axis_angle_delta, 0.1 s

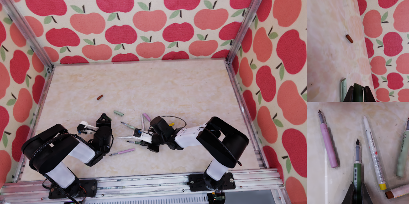R 195 -2 14, 13 69 -71, 98 -19 0, 10. L 318 188 77, 96 13 -24, 26 -20 94, 16. Camera -137 -44 913, 53 -2 -84, -5 -100 -1

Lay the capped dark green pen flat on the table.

right position: -0.1 -0.1 0.6; rotation: -0.61 0.79 -0.01 0.6; gripper: 0.0
left gripper: 0.0
